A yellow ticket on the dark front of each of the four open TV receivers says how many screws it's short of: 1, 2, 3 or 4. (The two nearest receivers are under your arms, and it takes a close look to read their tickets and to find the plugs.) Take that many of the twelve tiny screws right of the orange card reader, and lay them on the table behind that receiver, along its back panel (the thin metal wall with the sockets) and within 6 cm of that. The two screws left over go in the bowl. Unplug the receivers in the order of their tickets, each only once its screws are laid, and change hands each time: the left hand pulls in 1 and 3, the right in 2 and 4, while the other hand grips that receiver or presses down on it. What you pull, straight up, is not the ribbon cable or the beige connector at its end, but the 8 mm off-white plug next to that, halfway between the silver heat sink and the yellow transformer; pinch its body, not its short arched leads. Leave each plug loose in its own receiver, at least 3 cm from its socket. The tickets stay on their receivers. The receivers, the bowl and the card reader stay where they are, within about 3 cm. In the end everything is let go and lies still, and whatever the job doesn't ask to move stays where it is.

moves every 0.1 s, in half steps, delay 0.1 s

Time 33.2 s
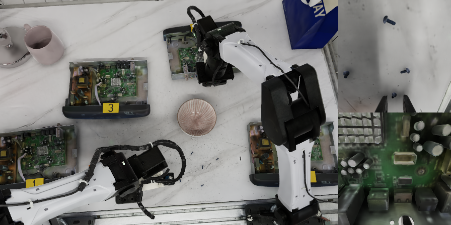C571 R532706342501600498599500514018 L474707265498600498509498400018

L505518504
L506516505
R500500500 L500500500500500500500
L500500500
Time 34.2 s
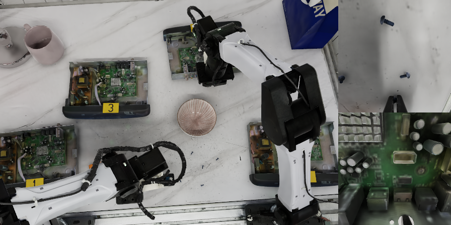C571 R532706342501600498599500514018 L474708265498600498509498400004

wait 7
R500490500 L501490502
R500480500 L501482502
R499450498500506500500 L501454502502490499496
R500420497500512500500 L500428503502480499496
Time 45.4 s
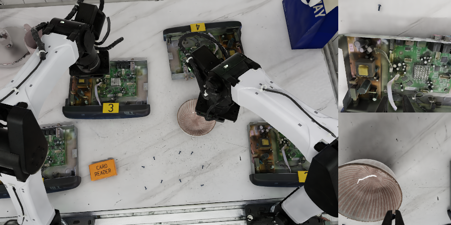C571 R529685314500600499597500476004 L448689337494599513599504510018

R486488618500460500497 L566494381500482493500
R490502607499462498497 L568496374498482494500
R493516595499462498497 L569498369497480492500
R498546571496462498497 L570502363495478494500
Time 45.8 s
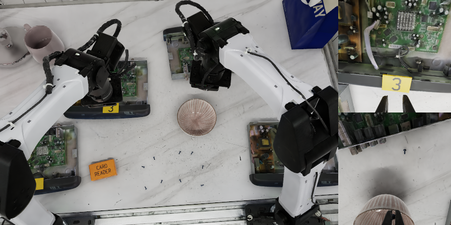C571 R525686333499600500600501492004 L459688315497599512599502513018

R499566556496460498497 L570502356492476493500
R500574537499464498497 L570502353492476493500
R497574530504468502497 L568504350491474494500
R495556524506478505497 L562508349489472496500
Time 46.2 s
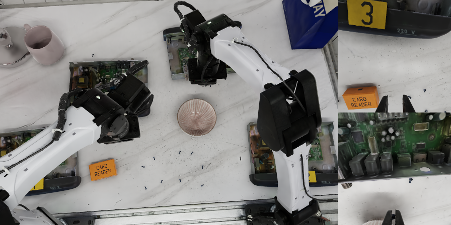C571 R526699338502600495600499508004 L472687291501600510599498516018

R497546520505486504497 L559510351488472497500
R496534521505492504497 L544526372487472500500
R499528518505496504497 L532538396487472502500
R501520514 L517562430488470504500
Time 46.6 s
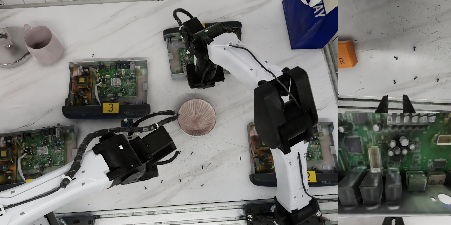C571 R525705338501600497599499513004 L481689269503600505598496521018

R501514512 L517576452491474504500
R501508512 L511578474494478505500
R503506510 L510574487494484505500
R503504508 L508552497497488502500
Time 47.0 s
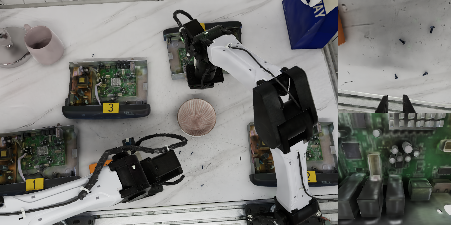C571 R525706339500600498599500513004 L482699263501600501595498531018

R503504508 L506538501498492504500
R505504506 L503526500498494504500
R501504504 L496520498498496507500
L492518496498496507500
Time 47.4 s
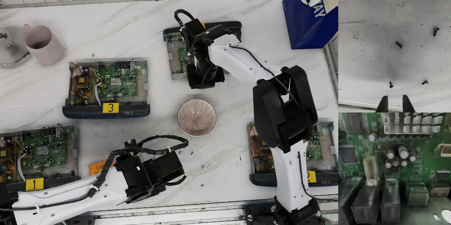C571 R526707340500600498599500513004 L484702264504600502594496533018

R497498502 L489516496496496508500
R497496502 L488516494496496508500
R497496502 L489514496497496510500
R497496502 L489514496496498508500
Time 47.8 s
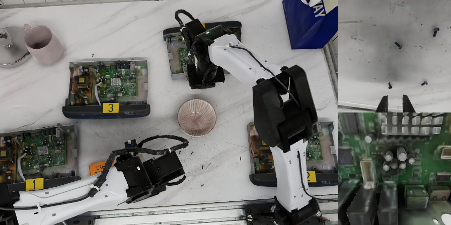C571 R526707340500600498599500514004 L484703263503600502594497534018

R497496502 L492510496498498507500
R497496502 L493504498
R497496502 L496500498
R497496502 L496500498
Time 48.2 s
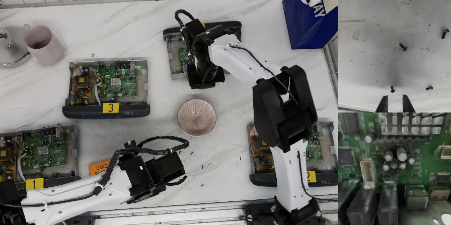C571 R526707340500600498599500514004 L484704263501600501594499535018

R497496502 L496500498
hold
hold
hold
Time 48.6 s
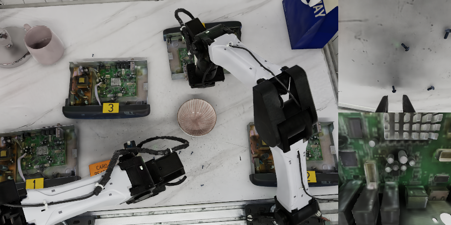C571 R525706340500600498599500514004 L483704263500600500594500535018

hold
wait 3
R500502497499500498515 L501506502
R500500497499500498515 L500512500
R500500497499500498512 L500516500
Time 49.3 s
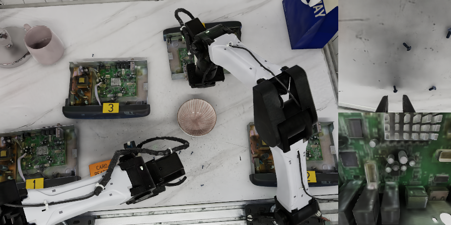C571 R525706340500600498599500514018 L483705262499600500594501535018

L503518500
R502502496 L504520502
R503502498 L507518502
L506516505
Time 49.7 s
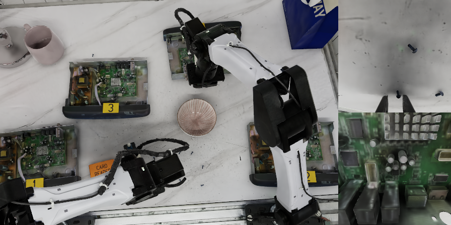C571 R525706340500600498599500514018 L482707262498600499594502534018

L508510504
L506506505
L506504505
L505504504
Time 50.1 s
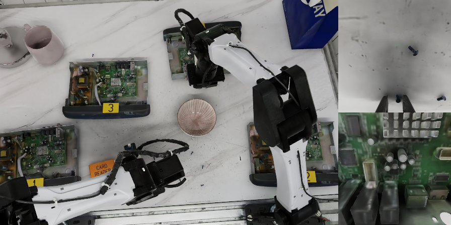C571 R526706340500600498599500514018 L482708262499600500594501534018

L505504504
L502502503
L502502503
hold
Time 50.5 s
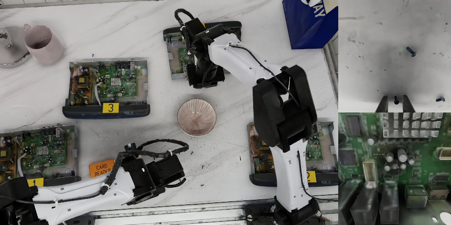C571 R526706340500600498599500514018 L483708262500600500594500535018

hold
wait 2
L502500503502500499482
L502500503502500499482
L497500500500500500494
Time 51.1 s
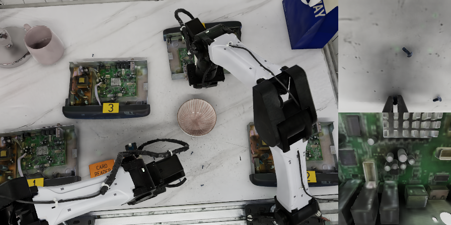C571 R526706340500600498599500514018 L484708263501600501594499535004

L496500498
L496500498
L496500498
L496500498
L496500498
L496500498
L496500498
L496500498
L496500498
L496500498
L496500498
R499490498 L496492498
R500480497 L496484498
R500454497500490500500 L494454499
R502432496500478500500 L494424502502504499497
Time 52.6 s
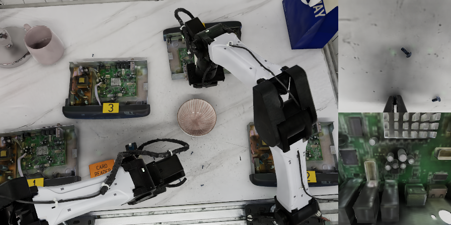C571 R526705340501600497599500514018 L483708262500600501594499535004

R501400482500458500500 L489394526503508498497
R504376462500442500500 L483378550506510495497
R504378422500430500500 L458402591507514500497
R499386391501424502500 L436432618506516505497
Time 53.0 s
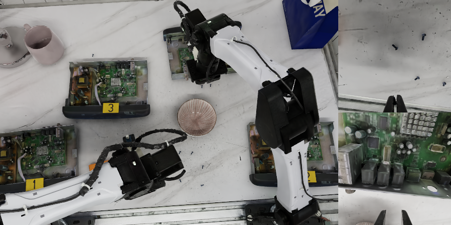C571 R526693338501600497594500534018 L483693270506600505594493534004

R496422368501426502500 L424462636506520508497
R498458360498430501500 L429478643506526508497
R502484362498436501500 L437488647508530507497
R496492368501438502500 L441490649508532504497
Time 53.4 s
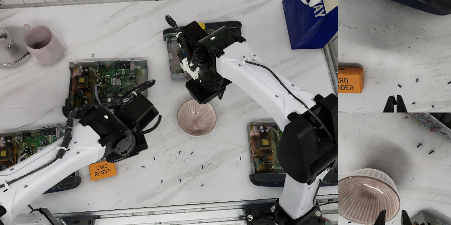C571 R525684316503600495576500565018 L470690293502600508594495532004

R491490367505438506500 L446486652511532502497
R486486364506436508500 L450484657513530500497
R489488358504436509500 L453484657514530499497
R491490357504436509500 L453486655514528499497
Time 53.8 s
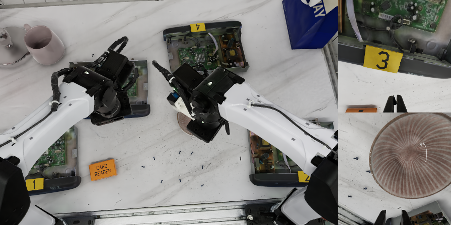C571 R524683292505600496551501586018 L460690317502599511597496525004

R493506363503436508500 L454486646512526499497
R494518372502436506500 L455486641512524499497
R495544399500438507500 L459486625509522498497
R495562424500442507500 L461488611506522498497
